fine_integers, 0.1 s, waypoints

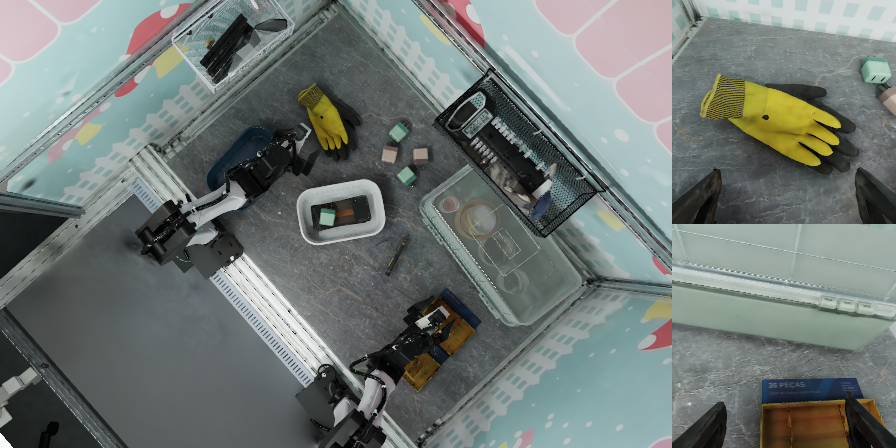R 372 -264 99, 92 -1 -40, 5 -99 15, 79. L 370 333 115, 82 15 -55, 21 -98 4, 89. Camera 247 42 1517, 3 4 -100, 78 -62 0
37169,-26382,9938,25434,1928,16589,7927,37013,33303,11497,-26939,-3157,-14578,8859

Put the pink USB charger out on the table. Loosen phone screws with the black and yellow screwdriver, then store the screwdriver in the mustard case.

37031,-22705,9661,26282,2423,16243,6981,34549,34364,11233,-28056,-4163,-12059,8752
